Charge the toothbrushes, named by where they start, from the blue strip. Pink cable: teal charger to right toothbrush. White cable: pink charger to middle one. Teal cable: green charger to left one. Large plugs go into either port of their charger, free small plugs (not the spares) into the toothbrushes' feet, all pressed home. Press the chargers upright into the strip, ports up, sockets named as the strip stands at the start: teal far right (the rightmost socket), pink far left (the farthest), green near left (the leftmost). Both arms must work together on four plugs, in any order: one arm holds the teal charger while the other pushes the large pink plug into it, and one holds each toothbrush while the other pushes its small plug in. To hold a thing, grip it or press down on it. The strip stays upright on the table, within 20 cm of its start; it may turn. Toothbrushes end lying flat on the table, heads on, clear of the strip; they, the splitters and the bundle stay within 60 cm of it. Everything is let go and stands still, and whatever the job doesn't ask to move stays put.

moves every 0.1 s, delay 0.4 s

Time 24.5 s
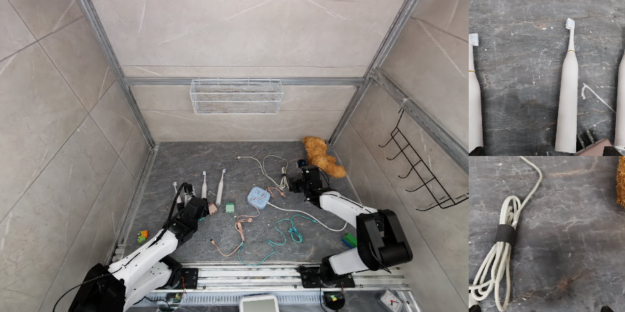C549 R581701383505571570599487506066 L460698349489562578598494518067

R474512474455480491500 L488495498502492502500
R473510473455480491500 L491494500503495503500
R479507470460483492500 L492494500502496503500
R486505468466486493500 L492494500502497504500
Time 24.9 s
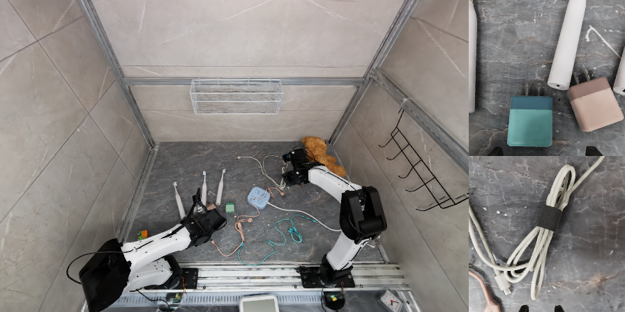C549 R572704385502593538594486530017 L465706339480572567595499530054

R496502465475491494500 L494494500502498503500
R502500470482495496500 L497495501
R504499476488497497500 L499497500
R502499484491498498500 L500498500
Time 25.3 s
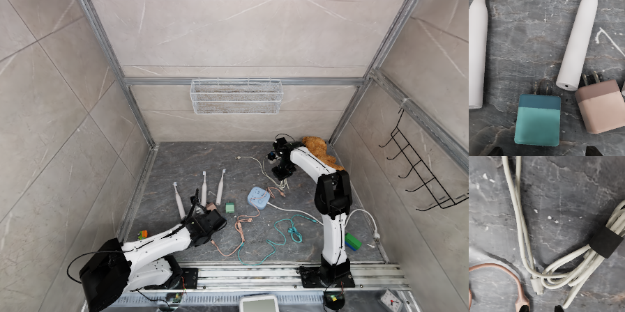C549 R563706388504599510588492548017 L464706338477571566594498534054

R501500489494498499500
R500500490495498499500
R500502491495498500500
R500502493496499500500
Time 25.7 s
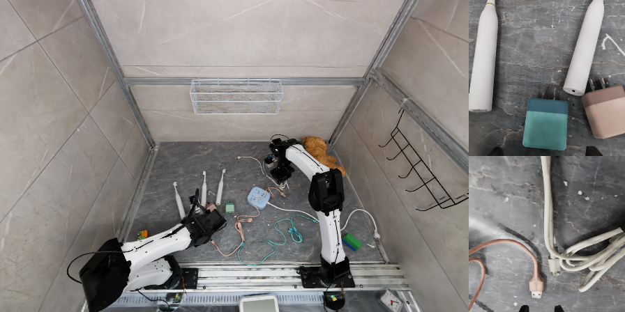C549 R562707382508599494584497554017 L462705338474570567593500536054

R499502496
hold
hold
R499499502
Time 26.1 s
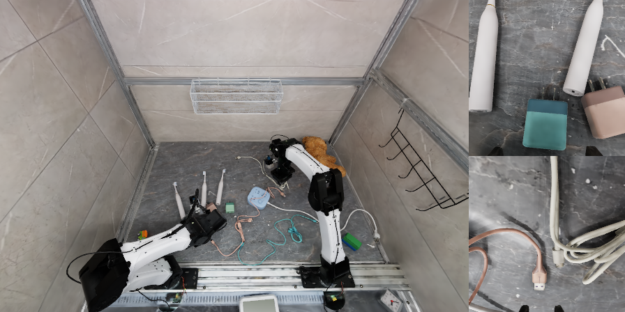C549 R562707380509599490584498555017 L462704338474570567593500536054

hold
hold
hold
hold
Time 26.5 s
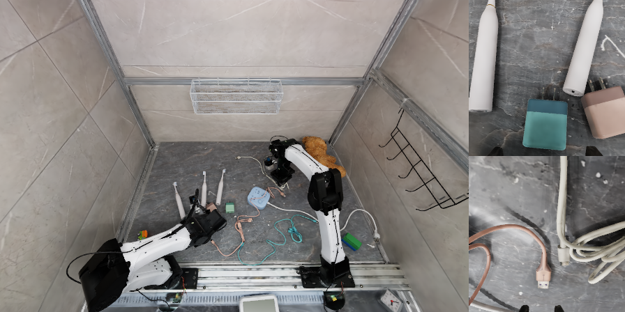C549 R562707379509599488583499555017 L462704338474570567593500536054

R501510500 L497512509500504500500
R502518499 L495523515500506500500
R502524498500501500500 L493531518499508500500
R502518498 L498524513499508500500
R501517501 L505516511499508499500
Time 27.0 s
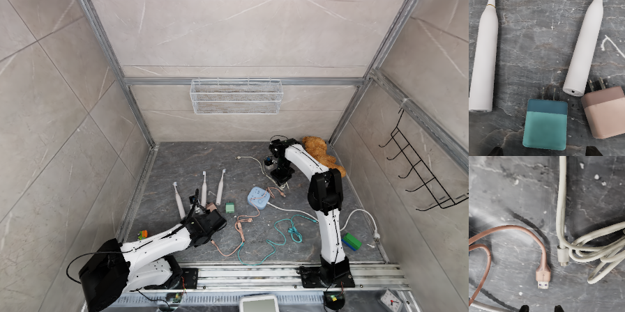C549 R562707380508599488583499555017 L463704338475569567593500536054

R501518501502502500500 L507512508500506499500
R502520499 L503514505499504499500
R502518500 L500516501498503500500
R502512501 L499513500
